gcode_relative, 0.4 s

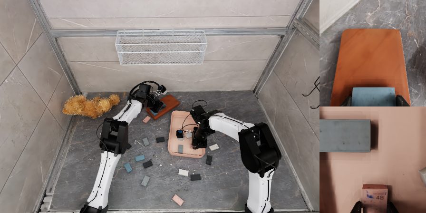R 351 -126 23, 2 15 -99, 99 -14 0, 28. L 610 46 48, 46 -60 -66, -79 -61 1, 44. Camera -122 55 885, 65 0 -76, -1 -100 -1

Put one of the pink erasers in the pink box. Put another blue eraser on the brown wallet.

T1 G91 G1 X0.4 Y0.4 Z6.4 A0.1 B-0.8 C0.0 S44.5
T2 G91 G1 X-0.7 Y1.0 Z-1.1 A0.2 B0.3 C0.1 S57.2
